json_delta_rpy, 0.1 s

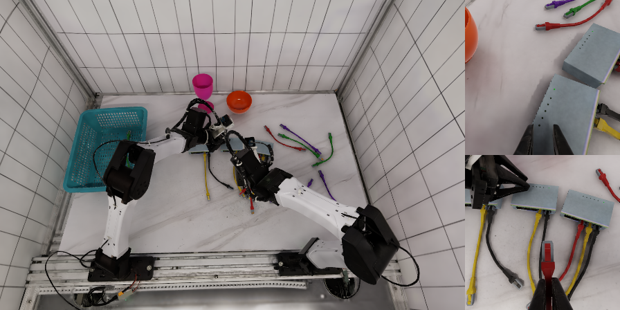R 297 -112 132, 64 9 -76, 13 -99 -1, 5. L 471 -40 46, 31 -72 -62, -92 -39 -1, 16. Camera -81 -39 915, 48 -2 -88, -3 -100 1

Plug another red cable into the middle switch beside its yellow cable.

{"right": {"position": {"x": 4.0, "y": 17.1, "z": -12.6}, "rotation": {"roll": -0.2, "pitch": 0.2, "yaw": 0.7}, "grip": 0.00}, "left": {"position": {"x": 0.1, "y": 0.2, "z": -0.9}, "rotation": {"roll": 0.1, "pitch": 0.2, "yaw": 0.0}, "grip": 0.18}}
